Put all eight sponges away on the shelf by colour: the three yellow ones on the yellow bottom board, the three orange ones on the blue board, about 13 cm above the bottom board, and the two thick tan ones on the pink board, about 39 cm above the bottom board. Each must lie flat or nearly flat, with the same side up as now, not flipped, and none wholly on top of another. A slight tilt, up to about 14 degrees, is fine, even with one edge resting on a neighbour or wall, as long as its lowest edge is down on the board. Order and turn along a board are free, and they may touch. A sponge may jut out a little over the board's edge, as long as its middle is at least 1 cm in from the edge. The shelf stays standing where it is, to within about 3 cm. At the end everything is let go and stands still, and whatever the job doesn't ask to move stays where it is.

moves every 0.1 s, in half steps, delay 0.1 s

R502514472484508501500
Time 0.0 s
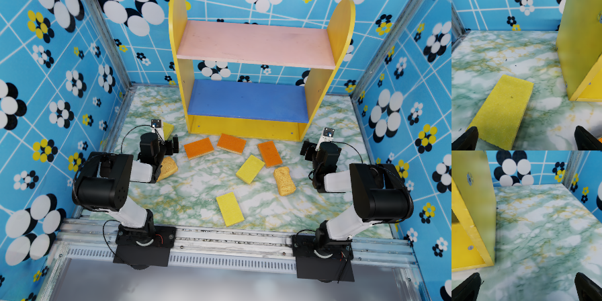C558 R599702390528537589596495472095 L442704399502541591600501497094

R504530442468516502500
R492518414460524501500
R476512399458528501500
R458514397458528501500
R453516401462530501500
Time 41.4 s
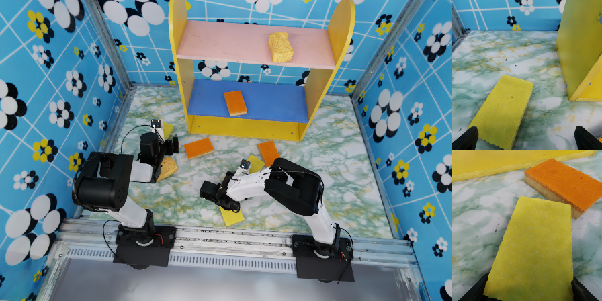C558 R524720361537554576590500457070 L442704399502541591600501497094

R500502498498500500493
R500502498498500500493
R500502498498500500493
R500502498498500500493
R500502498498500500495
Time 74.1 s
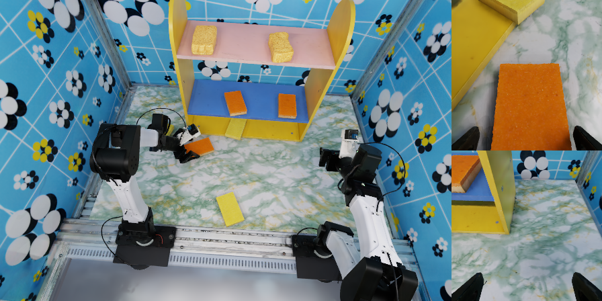C558 R600682369506549587600500494089 L472718392569567527536500407092

L496520494496496504495
L498516494496496504493
L498516494496496504493
L498516494496498504493
L498512494498498504493
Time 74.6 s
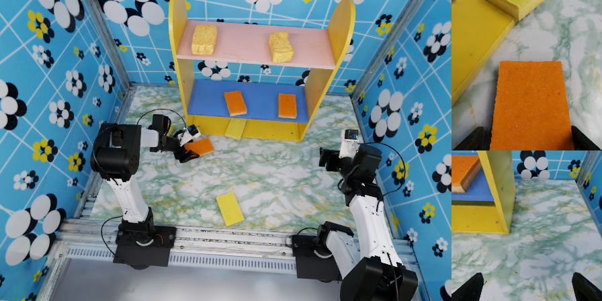C558 R600682369506549587600500494089 L472720392568568527537500407082

L498506496498500502493
L500502498500500502493
L500500498500500500493
L500500498500500500493
L500500498498500500493
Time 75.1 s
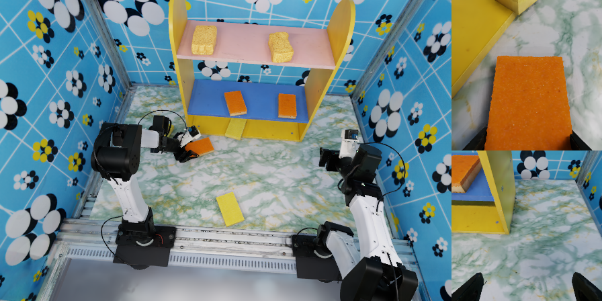C558 R600682369506549587600500494089 L472721392567569528538500407071

L500500498498500500493
L500500498498500500493
L500500498498500500493
L500500498498500500493
L500500498498500500493
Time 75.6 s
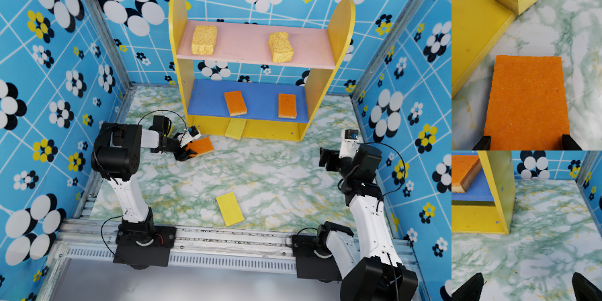C558 R600682369506549587600500494089 L472721392567569528538500407057

L500500498498500500493
L500500500500500500495
L487482487488490503495
L474466474477480508506
L466430470473452514500
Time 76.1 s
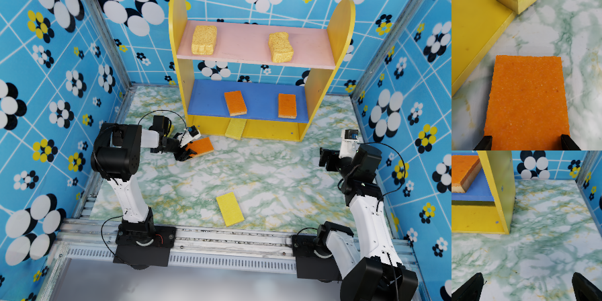C558 R600682369506549587600500494089 L472720390566570526539497408056

L464396479479428518500
L475374486493408519500
L485376485497394516500
L489388489503388510500
L488394497510384503500
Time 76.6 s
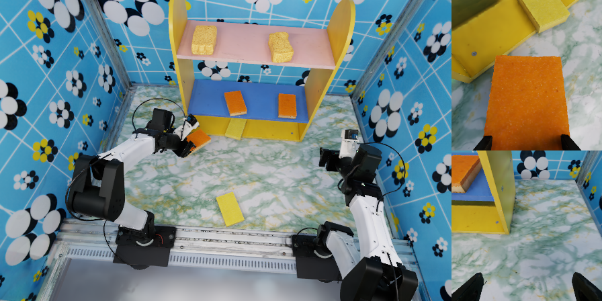C558 R600682369506549587600500494089 L471699384545578544573497432056

L495396518518390501500
L507388538528394496500
L524400552530416494500
L534420556528434494500
L532448554520456497500
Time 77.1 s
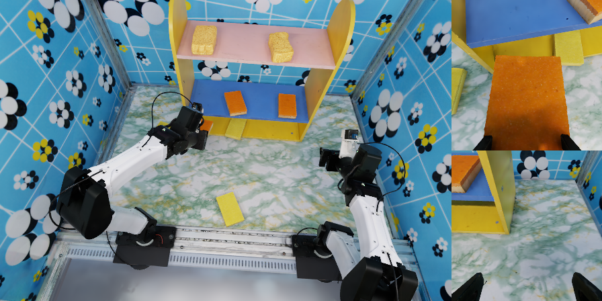C558 R600682369506549587600500494089 L479682384515575565597502475056

L532456550518470495500
L515462539516480495500
L504466528514486495500
L497470520512490495500
L499470518512492497500
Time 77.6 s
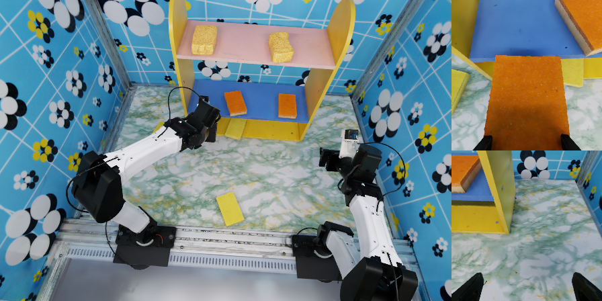C558 R600682369506549587600500494089 L484680389506573569599503488056

L501470520512494497500
L501470520512494497500
L503476516512496497500
L503484512508498497500
L503490508506500498500
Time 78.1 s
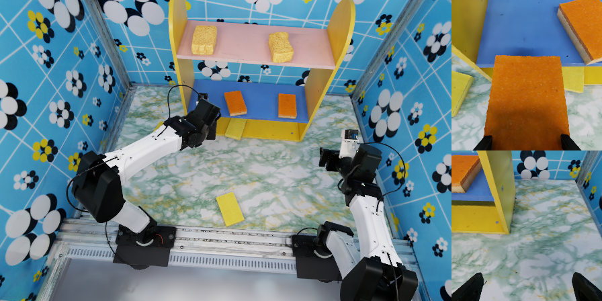C558 R600682369506549587600500494089 L484677391504570571600503491056

L502494504
L502496504
hold
hold
hold
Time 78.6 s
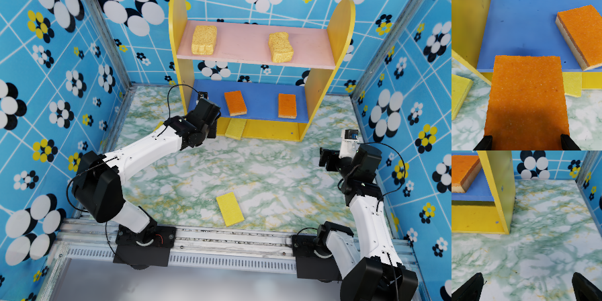C558 R600682369506549587600500494089 L485676392505568573600502491056

hold
L510500521500504500500
L519498543502508498500
L526500576500510498500
L521504599500508498500
L518508611498506498500
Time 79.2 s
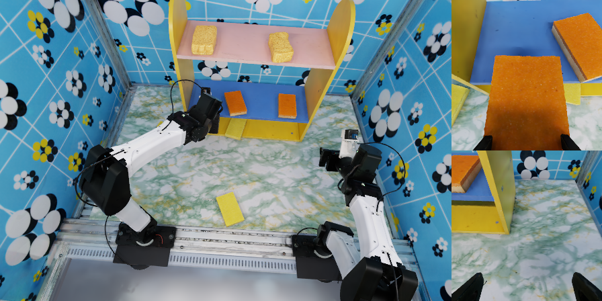C558 R600682369506549587600500494089 L487676399506568573599502490056

L518514611498506498500
L518518601500504496500
L517522589
L513528561500502496500
L509532543
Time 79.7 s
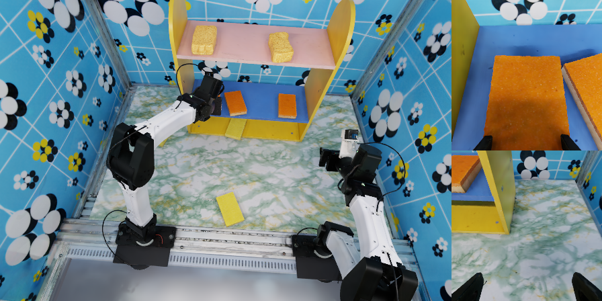C558 R600682369506549587600500494089 L489679420505568573600502491056

L503532520498502498500
L501530510496502498500
L500522504
L500522502
L500522500494502498534
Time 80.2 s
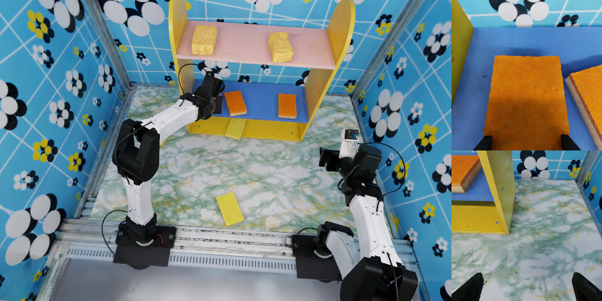C558 R600682369506549587600500494089 L489682424505567574600502492056

L500524500494502498534
L498524500494502500520
L498524500494502500500
L500520498
L500514498
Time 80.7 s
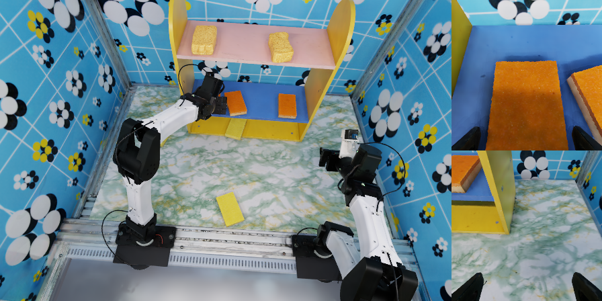C558 R600682369506549587600500494089 L489683424505568573600501492089

L500508496
L500506496
L498506498
hold
hold
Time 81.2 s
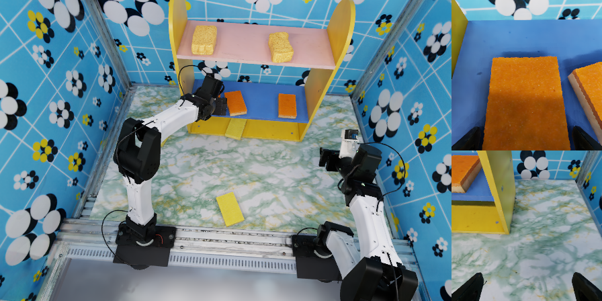C558 R600682369506549587600500494089 L489685424506569572600501491089

hold
L498484474504500498500
L496468448508498497500
L495460410512506495500
L498456386516514495500
L498464396521528492500
L494474418525538492500
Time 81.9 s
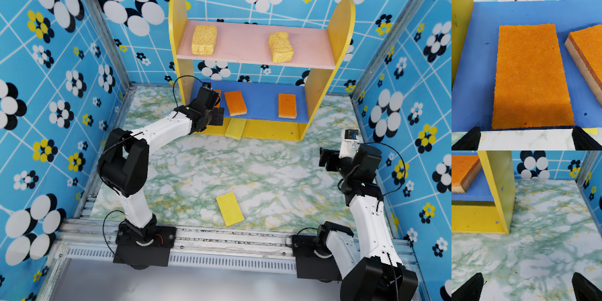C558 R600682369506549587600500494089 L487685410509568573599501486089

L462488451529548492500
L432496471533554491500
L395498494537548489500
L388494506543546489500
L384494511545542491500
